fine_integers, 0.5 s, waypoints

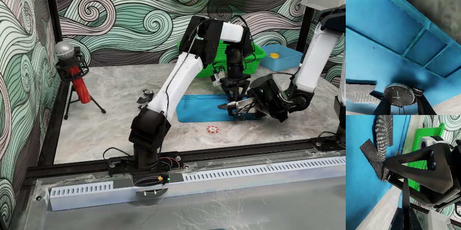R 250 -95 57, 96 1 -27, 26 22 94, 8. L 300 -66 21, -19 -10 -98, 47 -88 0, 36. Camera -662 364 557, 84 -17 -51, -18 -98 2
24970,-9491,5749,12140,15302,9296,848,29956,-6579,2120,29809,7416,-3229,3569

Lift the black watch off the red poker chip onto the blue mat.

25068,-9500,5933,12039,15455,9226,0,29841,-6675,444,30016,7424,-3273,3126
